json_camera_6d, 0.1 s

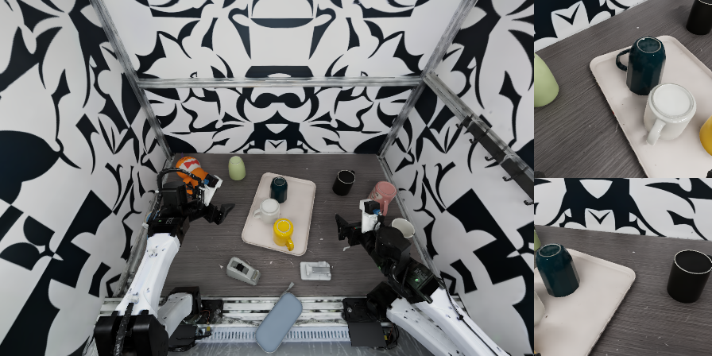R 274 121 730, -22 -54 81, 97 -18 15, 94. L -154 72 783, 59 -23 78, 75 52 -41, 94. Camera 885, 1 -63 -78
{"right": {"position": [0.274, 0.121, 0.730], "rotation": [-0.064, -0.824, -0.563, 0.973, -0.176, 0.146], "gripper": 0.094}, "left": {"position": [-0.154, 0.072, 0.783], "rotation": [0.306, -0.826, -0.474, 0.751, 0.516, -0.413], "gripper": 0.094}}

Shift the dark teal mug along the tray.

{"right": {"position": [0.274, 0.120, 0.730], "rotation": [-0.062, -0.822, -0.566, 0.973, -0.177, 0.150], "gripper": 0.094}, "left": {"position": [-0.108, 0.055, 0.830], "rotation": [0.335, -0.883, -0.329, 0.819, 0.446, -0.362], "gripper": 0.094}}
